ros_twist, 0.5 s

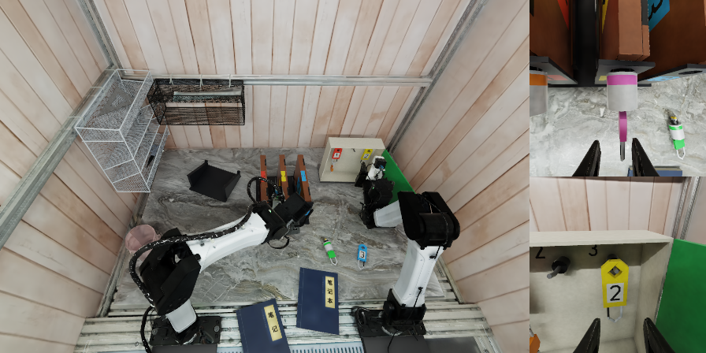R 516 -352 151, 98 -21 1, -21 -98 1, 40. L 282 -1 139, 49 -21 -85, -1 -97 23, 27. Camera -106 90 878, 62 -3 -78, -4 -100 1

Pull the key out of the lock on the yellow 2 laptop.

right_twist: {linear: {x: 0.000, y: 0.000, z: 0.000}, angular: {x: 0.00, y: 0.00, z: 0.00}}
right_gripper: {position: 0.040}
left_twist: {linear: {x: 0.011, y: -0.010, z: -0.021}, angular: {x: 0.01, y: 0.00, z: 0.00}}
left_gripper: {position: 0.028}
